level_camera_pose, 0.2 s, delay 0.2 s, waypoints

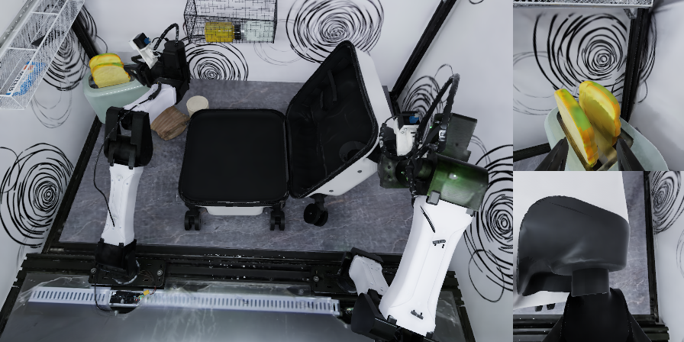R 308 569 349, 5 81 59, 100 -6 -1, 43. L -386 661 782, -95 3 32, 32 2 95, 44. Camera 894, 1 86 51, 100 -2 0
R577642337505581559600494499043 L404665446405503532532502595044

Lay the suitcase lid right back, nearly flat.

R586641347502571570599489508036 L403669446405504531531503595044
